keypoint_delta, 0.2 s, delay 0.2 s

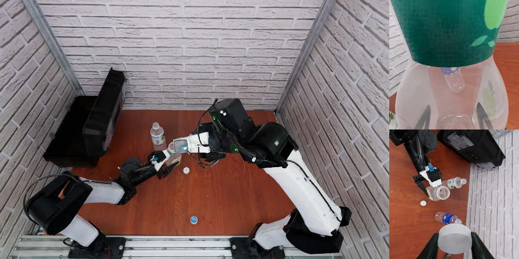R 12 481 351, -56 66 50, -11 -66 74, 40. L -84 737 444, 77 12 63, 58 26 -77, 59. Camera 893, 1 78 63, 100 -2 0

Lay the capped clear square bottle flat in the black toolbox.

R500500500498491509501508490 L507431486464523549482486508
